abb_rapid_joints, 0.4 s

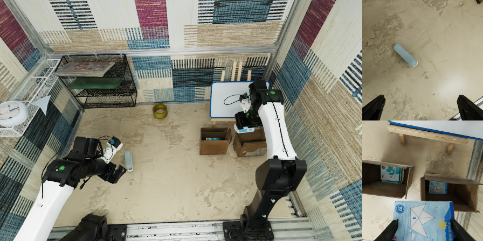R joints -4 102 112 -84 -3 -10, 373 -323 236, 26 2 -97, 11 -99 1, 63. L joints -12 54 61 -66 9 19, 218 232 210, 45 -25 -86, -54 -84 -4, 91. Camera -108 -48 901, 62 1 -79, -2 -100 -3
T_ROB_R: MoveAbsJ [-4.1,101.8,112.0,-84.3,-2.7,-10.5], vmax, fine, tool0;
T_ROB_R: g_MoveTo 63.0;
T_ROB_L: MoveAbsJ [-11.7,53.6,61.1,-66.0,8.9,19.5], vmax, fine, tool0;
T_ROB_L: g_MoveTo 90.9;

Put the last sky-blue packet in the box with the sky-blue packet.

T_ROB_R: MoveAbsJ [-9.6,106.2,115.3,-87.5,-1.3,-14.1], vmax, fine, tool0;
T_ROB_R: g_MoveTo 22.1;
T_ROB_L: g_MoveTo 91.8;
